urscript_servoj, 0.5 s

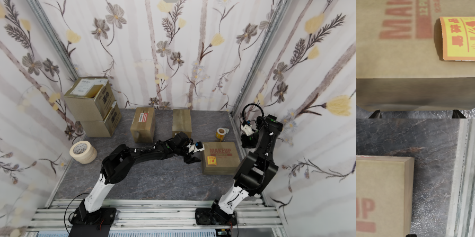R joints -36 103 99 -79 -13 -38, 314 -480 185, 22 12 -97, 6 -99 -11, 0. L joints -53 132 96 0 29 19, 294 -234 94, 2 -85 -52, -100 -1 -2, 61. Camera -111 -86 883, 67 -2 -75, 0 -100 3
servoj([-0.6274, 1.7974, 1.7312, -1.3842, -0.2227, -0.6575]) # right
rq_move(255) # right
servoj([-0.9249, 2.2970, 1.6790, -0.0014, 0.5086, 0.3355]) # left
rq_move(91) # left

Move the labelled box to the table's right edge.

servoj([-0.5231, 1.8558, 1.8349, -1.2369, -0.1627, -0.5504]) # right
servoj([-0.9692, 2.4678, 1.8820, -0.0036, 0.4876, 0.2826]) # left
rq_move(68) # left
